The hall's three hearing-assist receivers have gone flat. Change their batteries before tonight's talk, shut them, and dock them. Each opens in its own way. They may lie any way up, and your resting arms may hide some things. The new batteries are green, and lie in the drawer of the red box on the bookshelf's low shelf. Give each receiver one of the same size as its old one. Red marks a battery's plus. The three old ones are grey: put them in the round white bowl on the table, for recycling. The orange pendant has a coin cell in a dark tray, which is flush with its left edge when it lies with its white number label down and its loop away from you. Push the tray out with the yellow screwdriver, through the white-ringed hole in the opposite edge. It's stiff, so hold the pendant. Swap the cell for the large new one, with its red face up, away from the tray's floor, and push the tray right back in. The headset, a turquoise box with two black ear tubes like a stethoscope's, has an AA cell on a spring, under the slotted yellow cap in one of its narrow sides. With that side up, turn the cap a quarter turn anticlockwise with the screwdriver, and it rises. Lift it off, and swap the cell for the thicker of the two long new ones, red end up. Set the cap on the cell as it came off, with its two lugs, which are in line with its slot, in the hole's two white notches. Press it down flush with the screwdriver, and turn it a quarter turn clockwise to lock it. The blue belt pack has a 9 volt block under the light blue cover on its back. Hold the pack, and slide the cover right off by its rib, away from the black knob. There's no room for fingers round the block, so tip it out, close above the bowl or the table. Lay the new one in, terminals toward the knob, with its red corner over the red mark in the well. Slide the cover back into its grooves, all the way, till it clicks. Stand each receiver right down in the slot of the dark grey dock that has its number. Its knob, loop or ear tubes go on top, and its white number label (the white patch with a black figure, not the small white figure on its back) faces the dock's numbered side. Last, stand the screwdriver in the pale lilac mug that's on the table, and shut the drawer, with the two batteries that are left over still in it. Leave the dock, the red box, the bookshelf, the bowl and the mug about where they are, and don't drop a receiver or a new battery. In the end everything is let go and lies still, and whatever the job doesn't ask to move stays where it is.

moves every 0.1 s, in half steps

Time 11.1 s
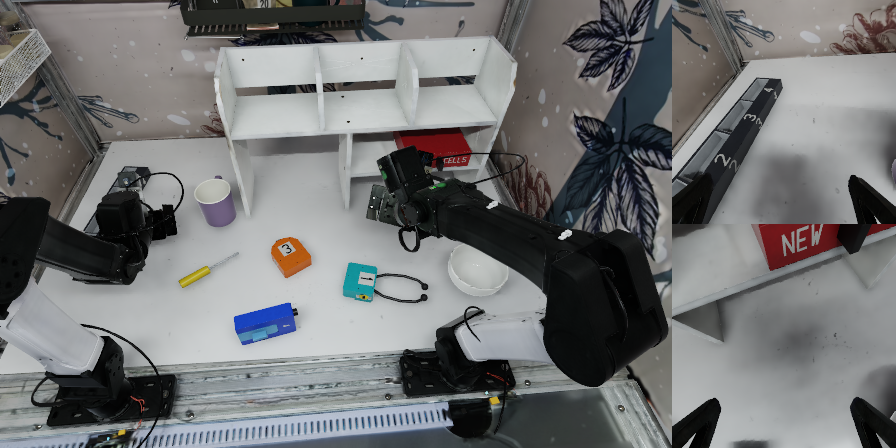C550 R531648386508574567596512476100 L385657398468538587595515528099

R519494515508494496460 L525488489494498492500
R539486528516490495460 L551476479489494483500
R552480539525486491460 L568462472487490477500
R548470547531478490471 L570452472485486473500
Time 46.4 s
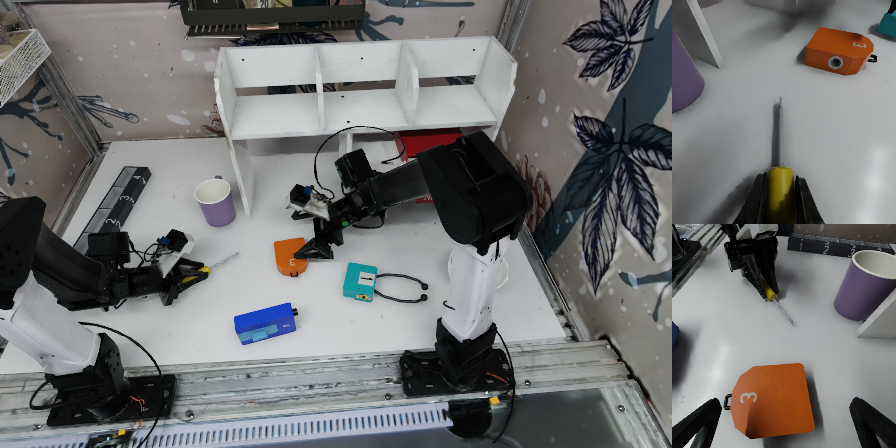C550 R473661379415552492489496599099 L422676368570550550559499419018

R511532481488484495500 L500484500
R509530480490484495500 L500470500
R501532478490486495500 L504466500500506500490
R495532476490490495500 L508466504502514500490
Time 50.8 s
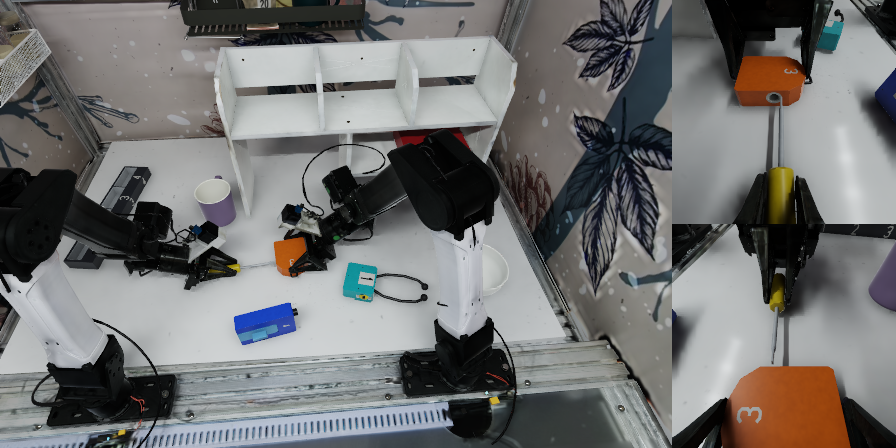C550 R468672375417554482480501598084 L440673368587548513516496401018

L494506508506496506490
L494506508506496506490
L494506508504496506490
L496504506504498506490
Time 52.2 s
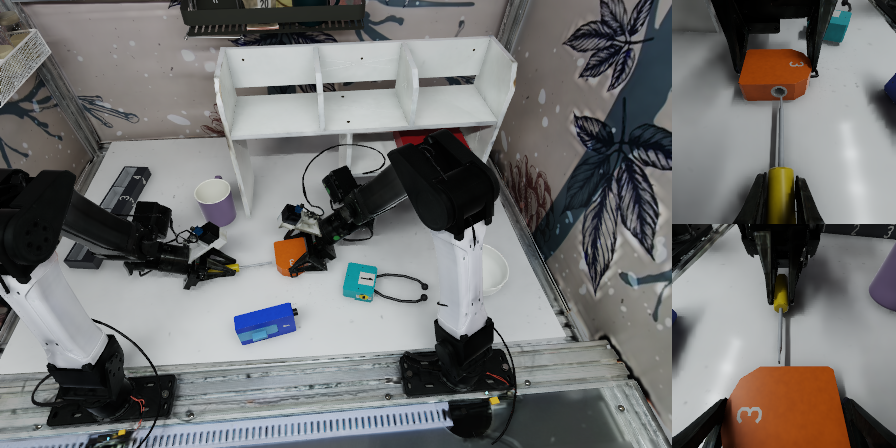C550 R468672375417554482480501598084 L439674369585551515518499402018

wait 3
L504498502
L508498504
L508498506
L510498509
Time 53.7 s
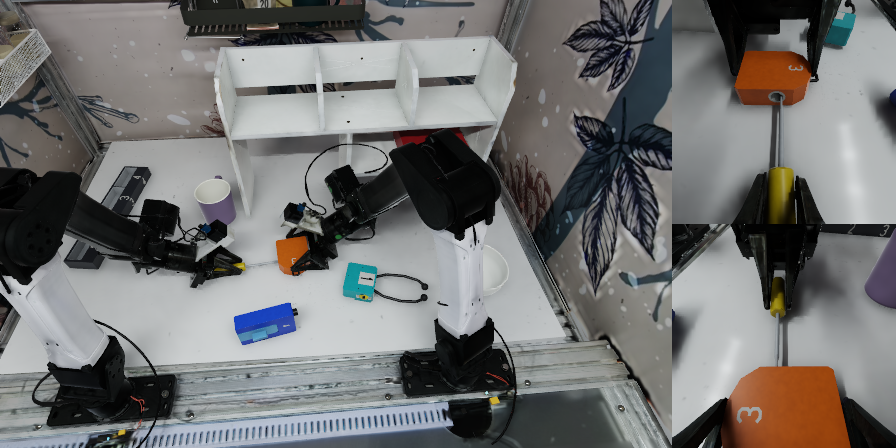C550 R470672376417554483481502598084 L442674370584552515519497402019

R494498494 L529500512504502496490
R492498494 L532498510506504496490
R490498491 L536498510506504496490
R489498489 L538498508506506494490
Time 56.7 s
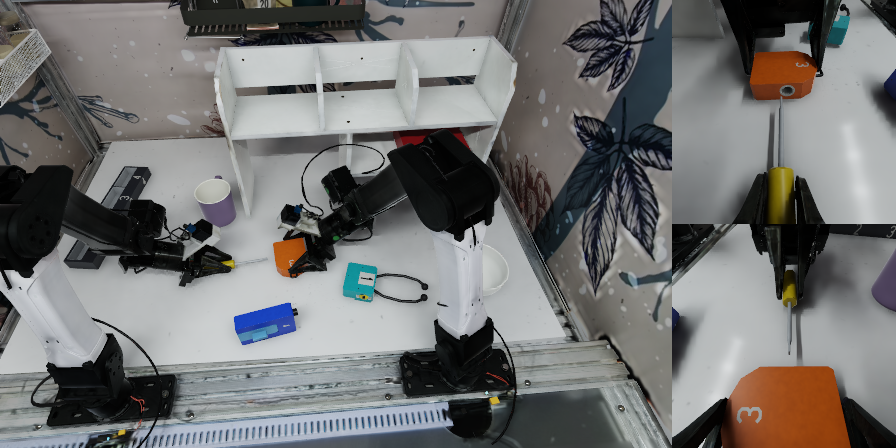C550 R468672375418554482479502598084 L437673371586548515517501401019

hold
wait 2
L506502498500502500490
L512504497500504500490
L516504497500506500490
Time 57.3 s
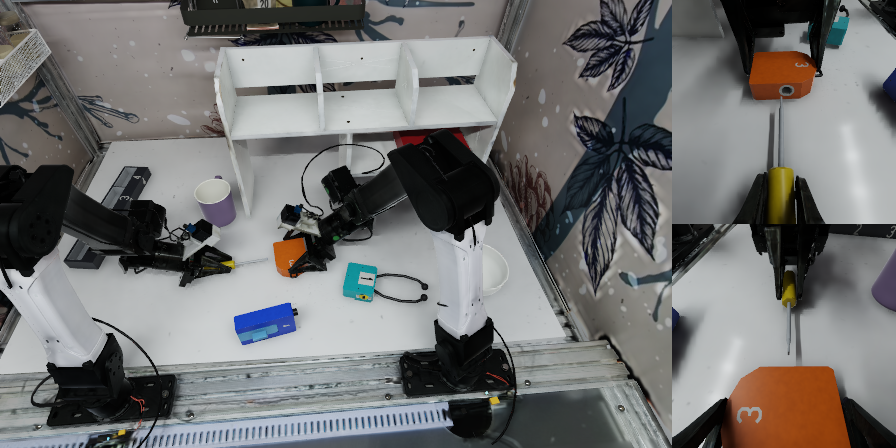C550 R468672375418554482479502598084 L437674370586548514516500401019

L518504497500508500490
L524502497500510500490
L520502497500508500490
L516500497500506500490
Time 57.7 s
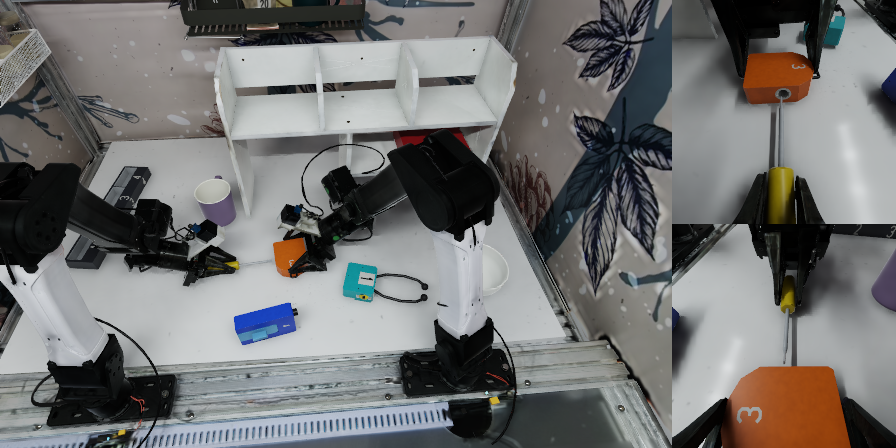C550 R468672375418554482479502598084 L439674370587548511513499401019

L510500497
L508500498
L508500498
L508500498
L506498498
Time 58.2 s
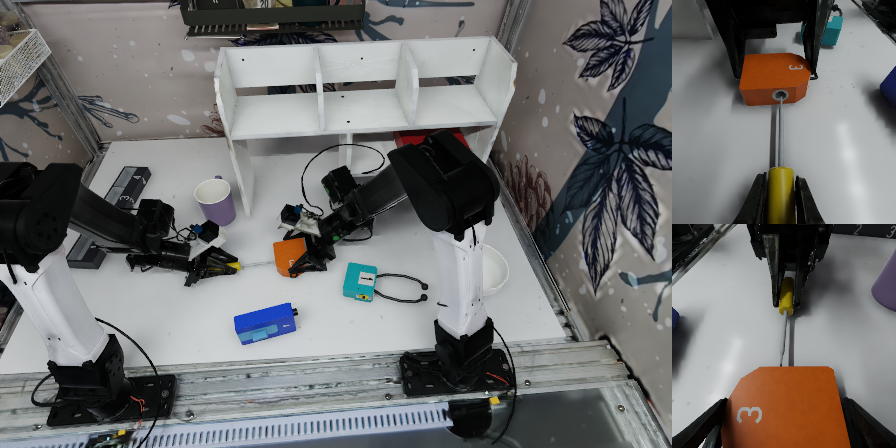C550 R468672375418554482479502598084 L440674370587548510512499401019

hold
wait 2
L502500502
L502498502502500500490
L504498504
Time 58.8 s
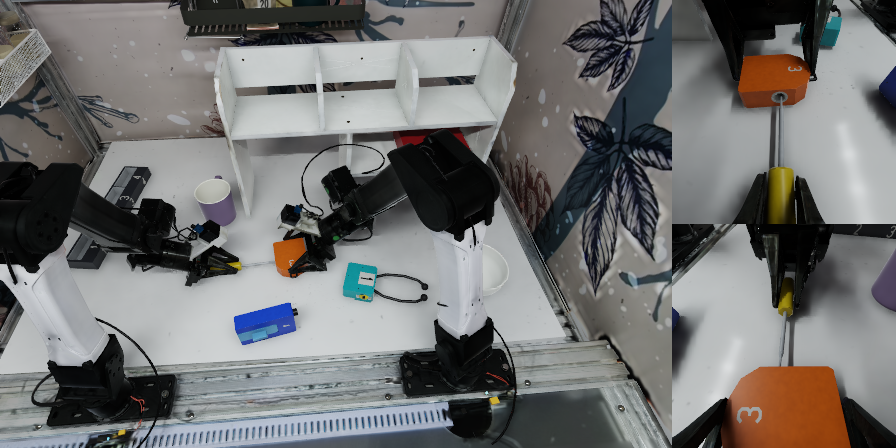C550 R468672375418554482479502598084 L440674370587548510512499401019

L504498504502502500490
L506498506
L506498508
L508502504502504500490
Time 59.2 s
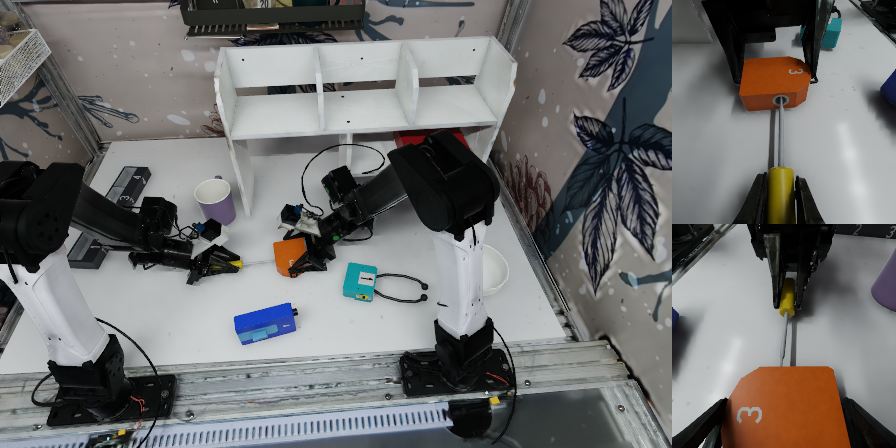C550 R468672375418554482479502598084 L441674371587548509511500401019

L510502505
L510500507
L510500507502504500490
L512500507
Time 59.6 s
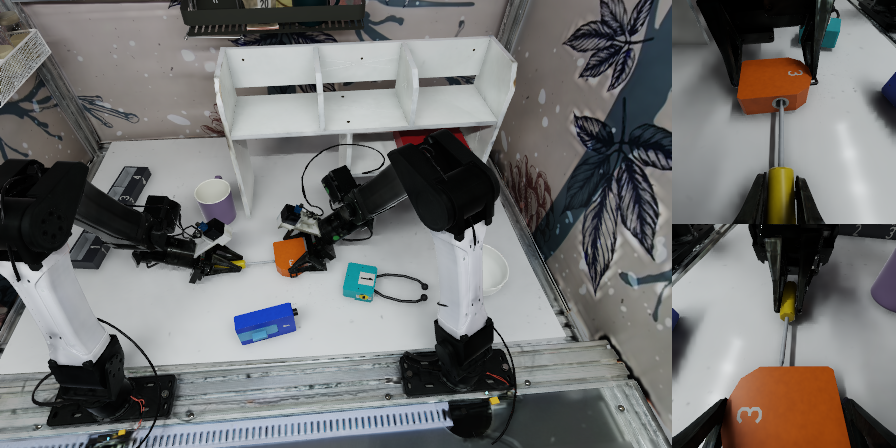C550 R468672375418554482479502598084 L442674371587548508509500400019

L516500505502500500490
L516500503
L516500501500496500490
L516502501500494500490
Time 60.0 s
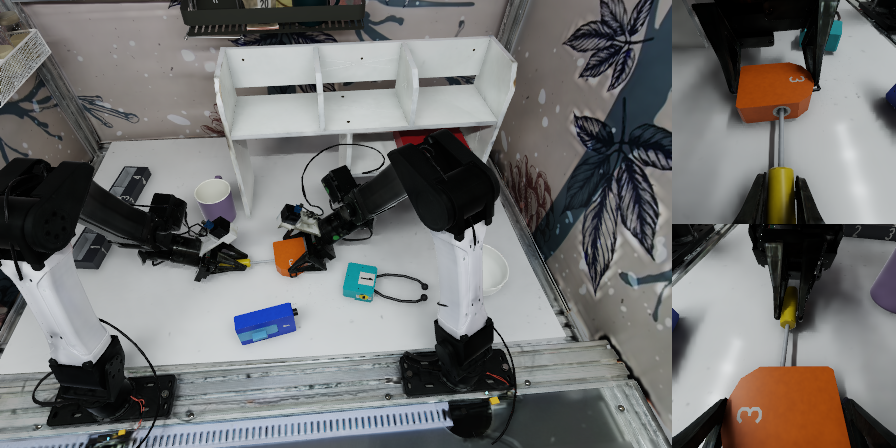C550 R468672375417553482479501598084 L445674372587548507509500400019

L514502499502494500490
L514502499502494500490
L514500501502492502490
L514500501502494502490
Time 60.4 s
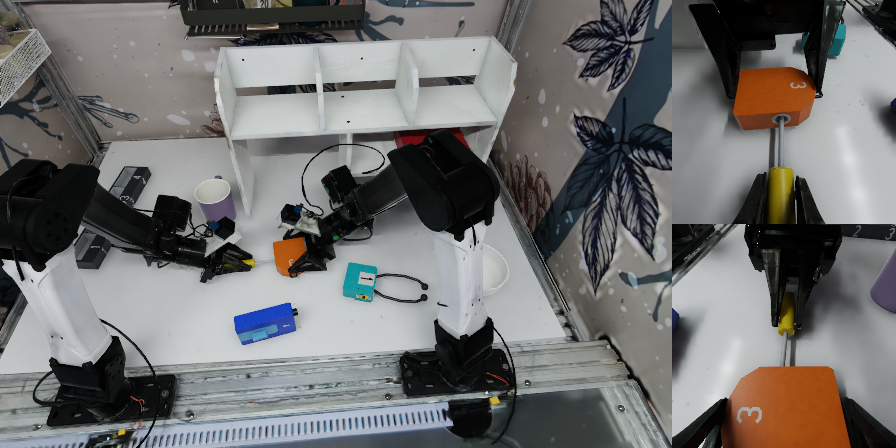C550 R468672375418554482479502598084 L448674372588547509511498401019

L514500501504494502490
L514498501504492502490
L516498501506494502490
L518496501506494502490
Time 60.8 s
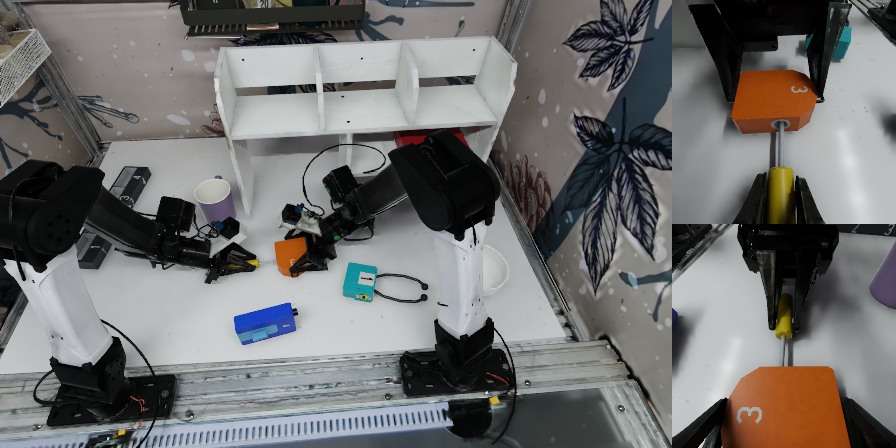C550 R469672375418554482480502598084 L450675372588547510513497401019

L518496501506494502490
L516496501506494502490
L516496501504494504490
L516496503506492504490
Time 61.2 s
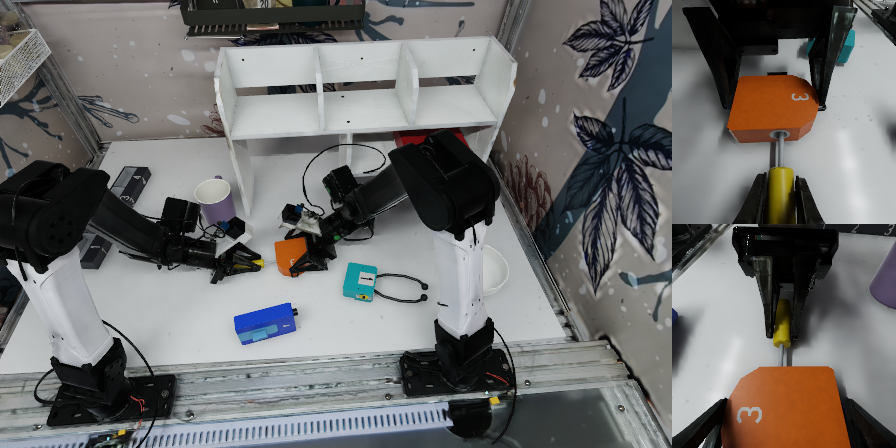C550 R469672375418554482480502598084 L453675372587548511515497401019

L514496503506492504490
L516496503506492502490
L516496501506492502490
L514496503506492502490
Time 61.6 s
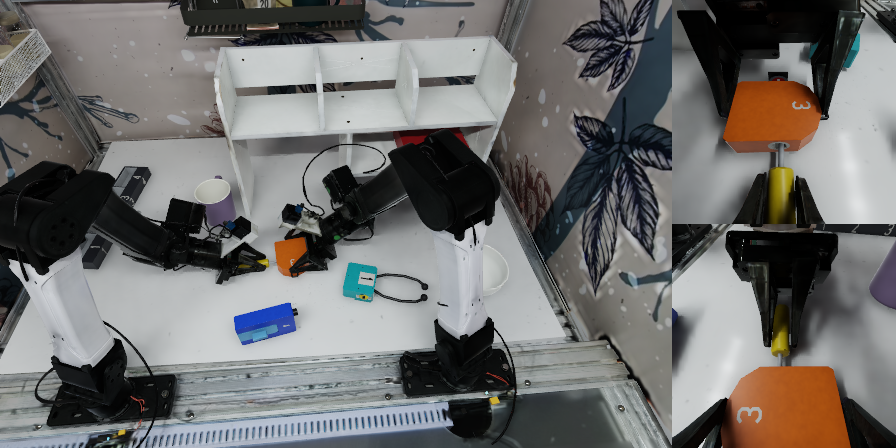C550 R469672375418554482480502598084 L455675372587548513517497401019

L514496503506492502490
L516496503506492502490
L516496503506494502490
L510498503506494502490
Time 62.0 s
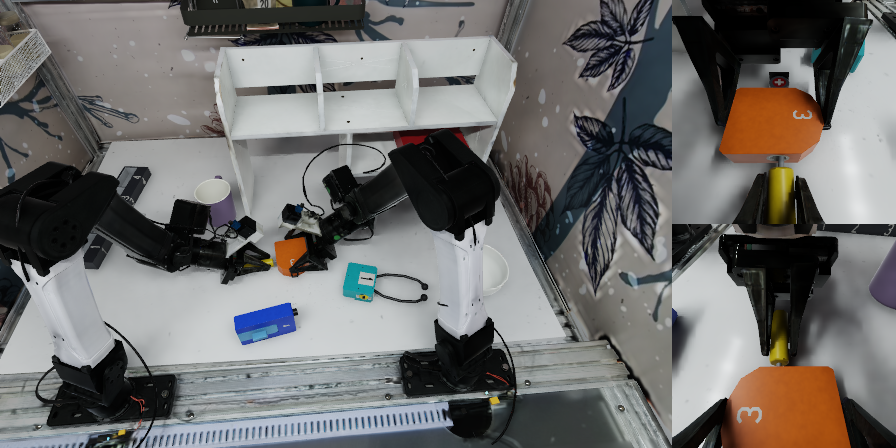C550 R469672375418554482480502598084 L458674372586548515518497402019

L504498500506496502490
L502498500506496502490
L502498500506496502490
L472498496506496502490
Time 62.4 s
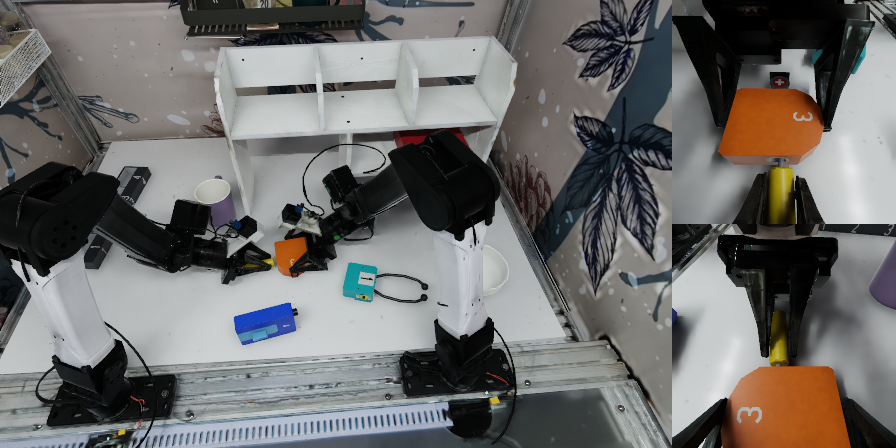C550 R469672375418554482480502598084 L458674372586548515519496402019

L442500493508496502490
L442500493506496502490
R504500502 L429500486
R506504498 L423500480
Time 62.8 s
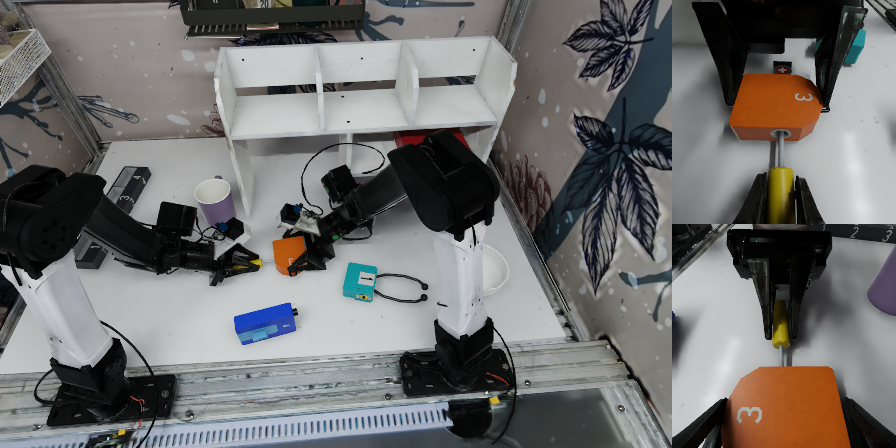C550 R468672376417554483480500598084 L450674372586548518521498402019

R506504498 L437500481
R506504498496500498517 L431502476
R506504494494500498517 L425502476
R504504494496500498515 L437502481
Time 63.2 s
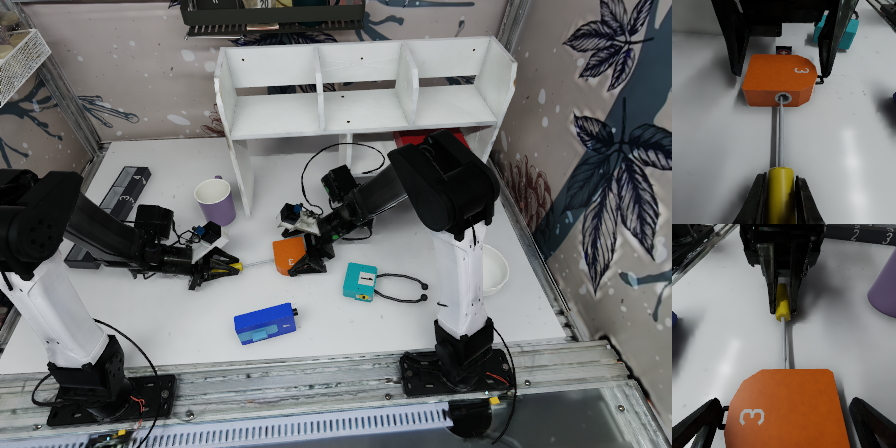C550 R468671375417553482479500598098 L439675370585548519523498403019

R504506496 L465496486
R504508498 L493492490504506500490
R520486503498502492500 L496492494
R534468510501502488500 L496492498
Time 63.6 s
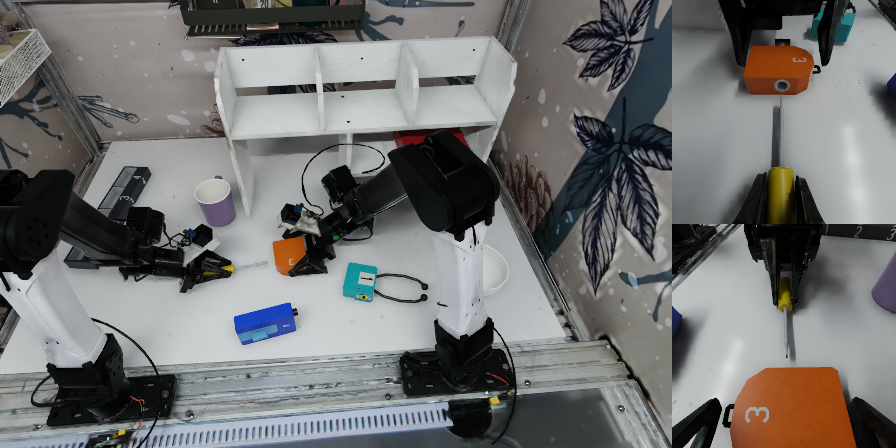C550 R469671375418553481479503598099 L436675368586549518521498402019

R537456514503502488500 L496490498
R535464512509500474460 L498492500
R534486502510498460460 L500492502
R538504498509498446460 L500496504
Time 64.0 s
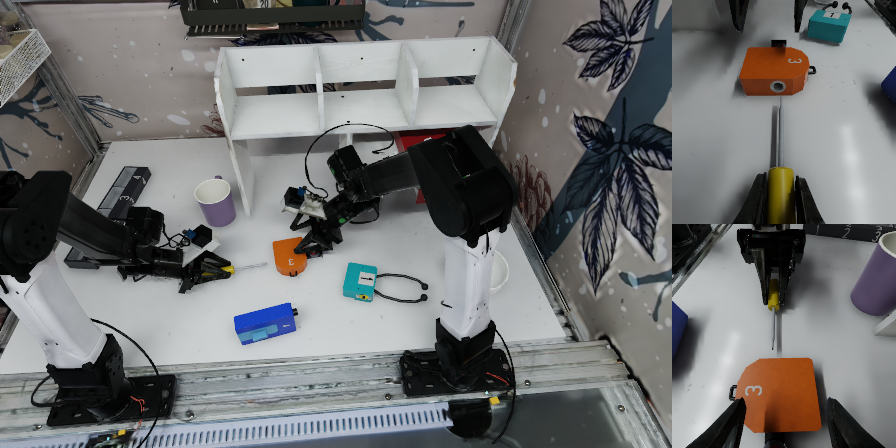C550 R473663379422561484480500598056 L436675368586549517520499402019

R542512494509498440478 L500496504
R541516490509498438487 L500498504
R543516490509498438500 L500498504
R541518490511498437500
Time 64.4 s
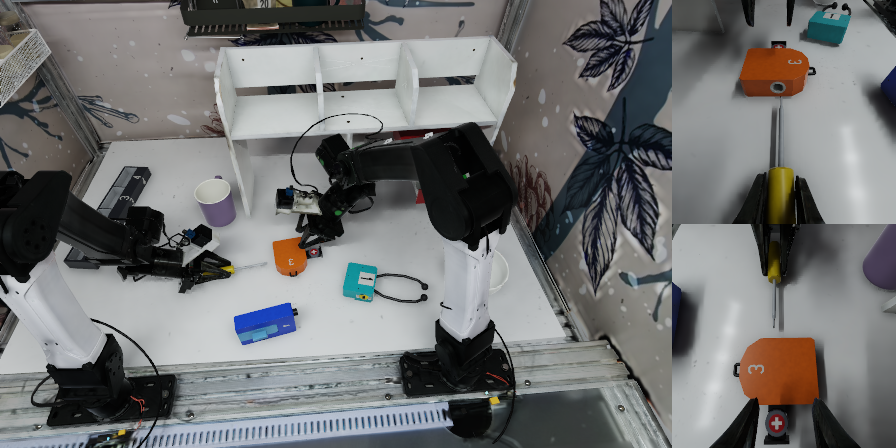C550 R476662379440579486480501598039 L436674368586549517520499402019

R540520494511498437500
R538526494511500437500
R538532494512502435500
R540540492510504432500
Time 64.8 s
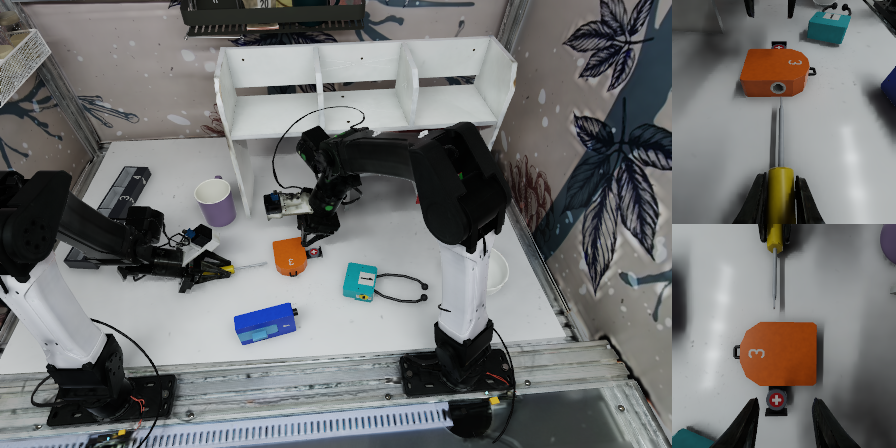C550 R478661379458590492478498597039 L436674368586548517520499402019

R540546492508506432500
R538540496505506446500
R534532498502506462500
R530524500501504476500
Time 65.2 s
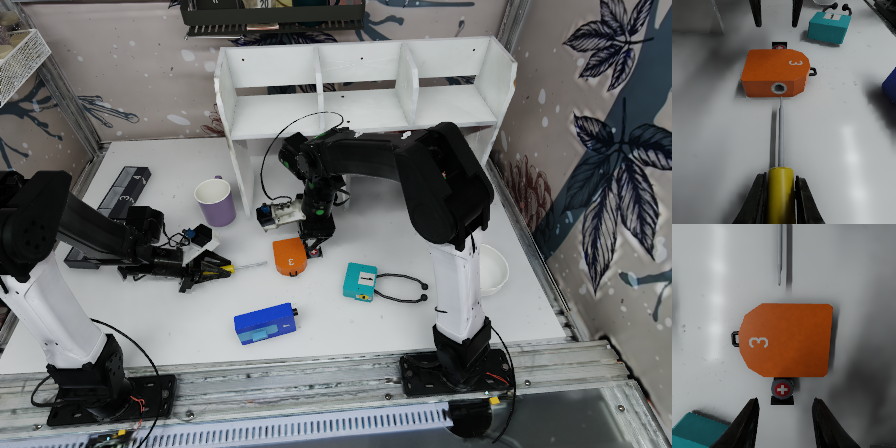C550 R480664378479598496478500598039 L436674368586548517520499402019

R522522501501504482500
R518520501501502486500
R514520501501502486500
R512518499499500490500
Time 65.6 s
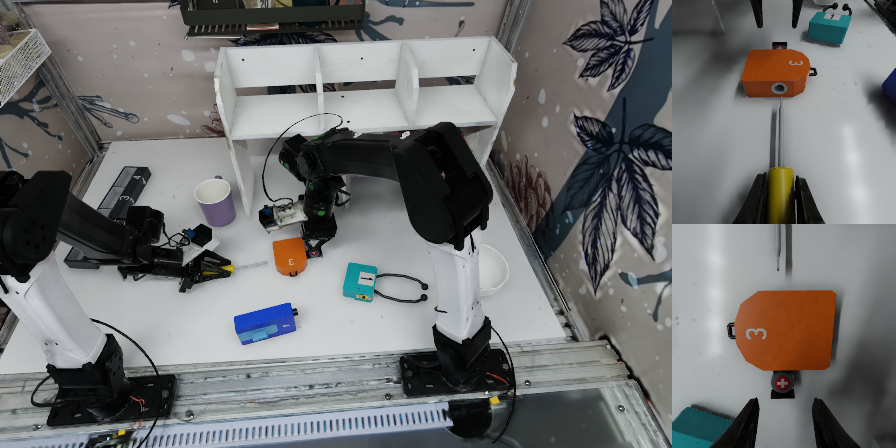C550 R482665378483599496480500598039 L436674368586548517520499402019

R506514496498500492500
R502506498
hold
hold
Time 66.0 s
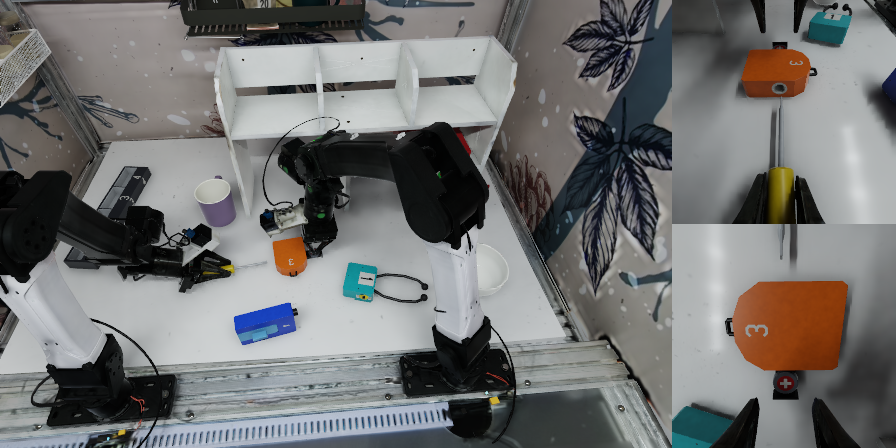C550 R483667378486599496480501598039 L436674368586548518520499402019

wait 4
R498506498
R498512498
R498518498
R498524500
R498528500
R500532496
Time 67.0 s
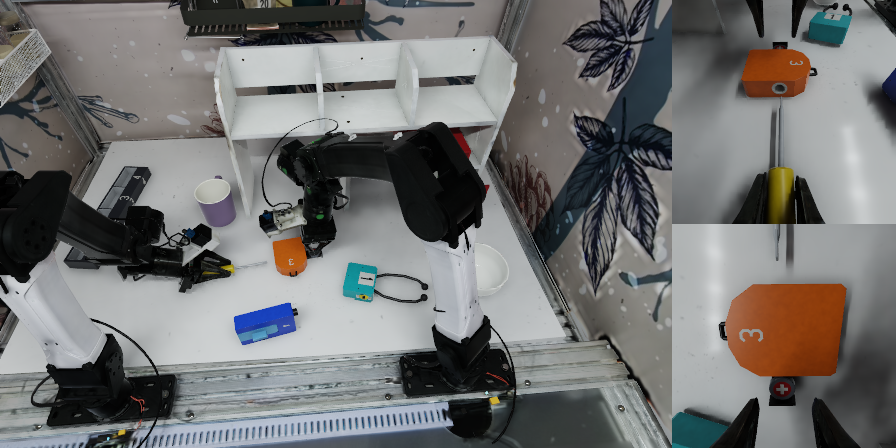C550 R482668379486599496480501598039 L436674368586548518520499402019

R502526496
R500524496
R500524496
R500524496
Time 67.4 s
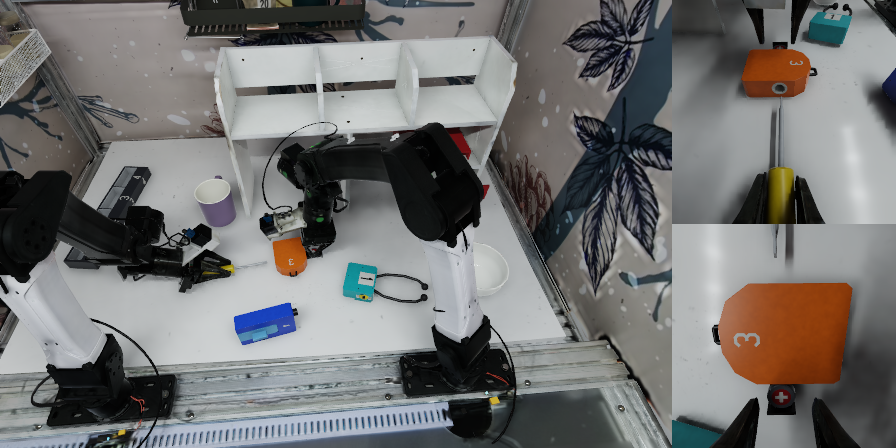C550 R482671379486599496480501598039 L436674368586548518520499402019

R502526494
R500528496498500502500
R502524494
R502520494
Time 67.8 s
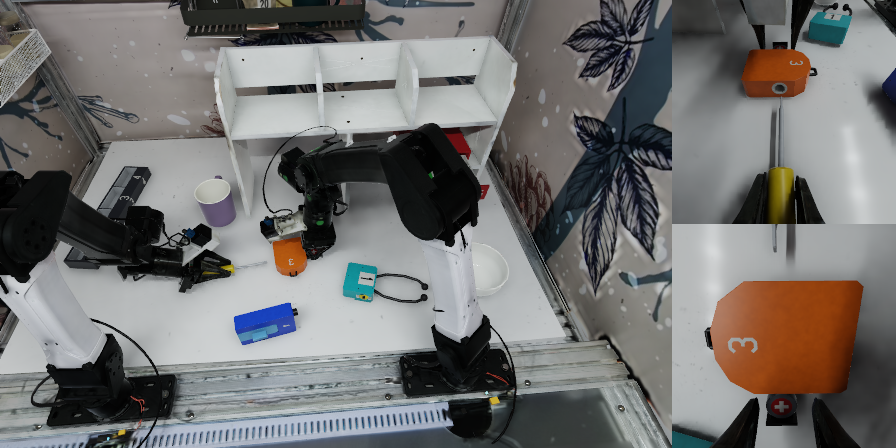C550 R482673379486599496480501598039 L436674368586548518520499402019

R502514494
R502512496
R502512494
R502510494
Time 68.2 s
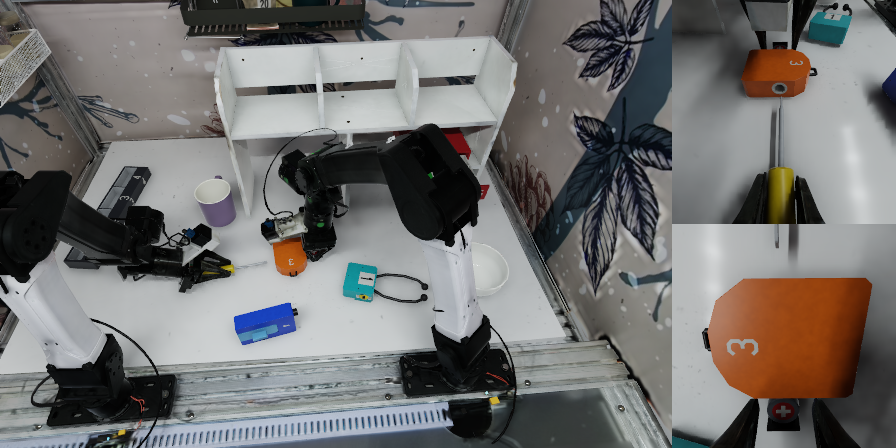C550 R482674378486599496480501598039 L436674368586548518520499402019

R500506498
hold
hold
hold
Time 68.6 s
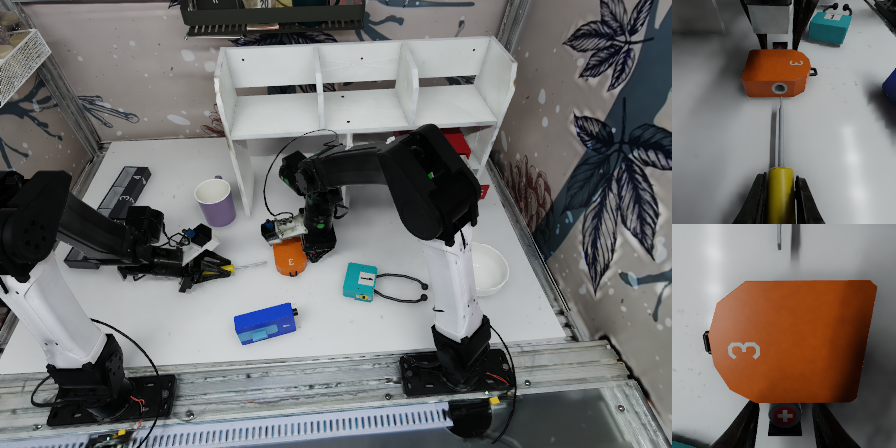C550 R482674378485599496479501598039 L436674368586548518520499402019

hold
hold
R502500498500500500479
R502500498500500500479
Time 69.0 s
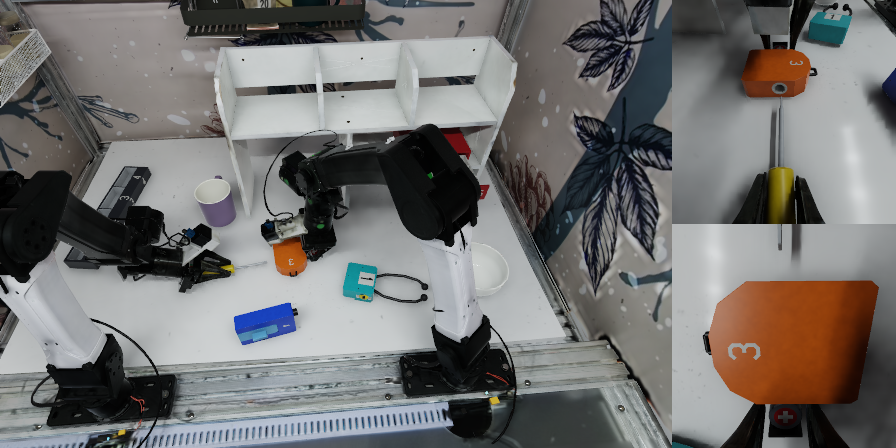C550 R482675378485599495479501598026 L436674368586548518520499402019

R500498498500500500489
R502498500500500500495
R502498500500500500495
R502498500500500500495
R500484498500498500505
R500468498
R500454500
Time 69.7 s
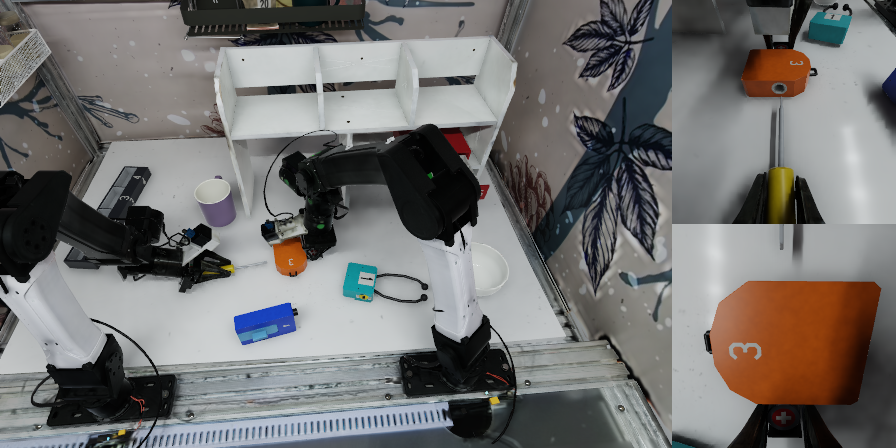C550 R482674377486599495479502598023 L436674368586548518520499402019

R500440500
R512440505504504502500
R526446503504508504500
R550446497506514504500
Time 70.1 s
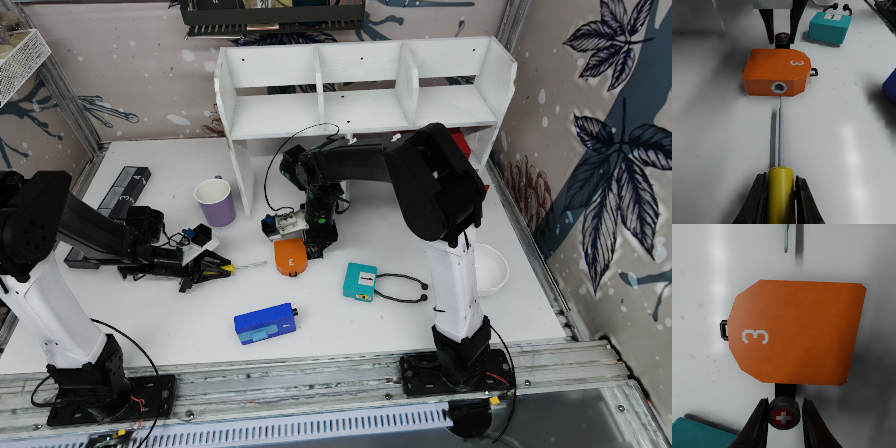C550 R484670377486599494481503598023 L436674368586548518520499402019

R575450492504518504500
R585454487504520504500
R583454486504522506500
R581456486504522506500
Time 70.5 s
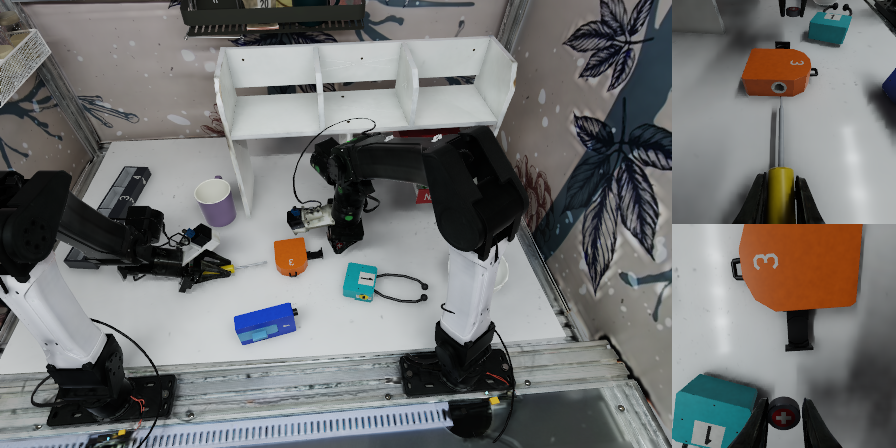C550 R498665375484599497492502600023 L436674368586548518520499402019

R579458484504522506500
R581458484504522504500
R581460482504520504500
R581462482502518504500
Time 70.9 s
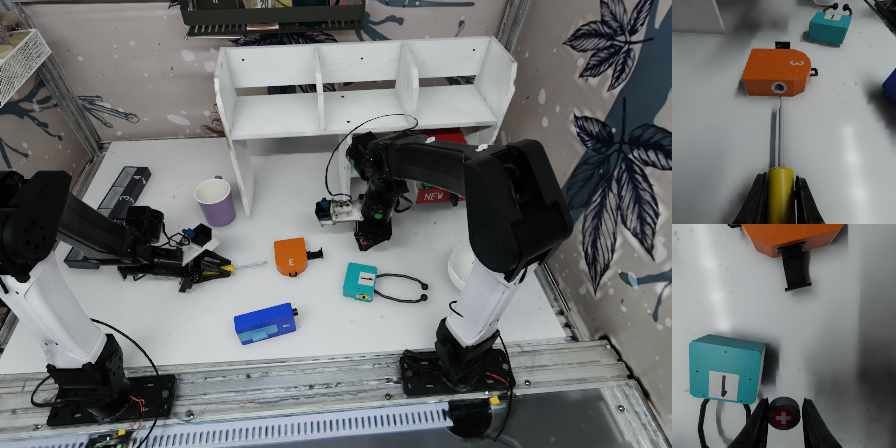C550 R512660373482598500506501600023 L436674368586548518520499402019

R581462480502518504500
R583464479502516504500
R581466476502516504500
R582466474502516504500
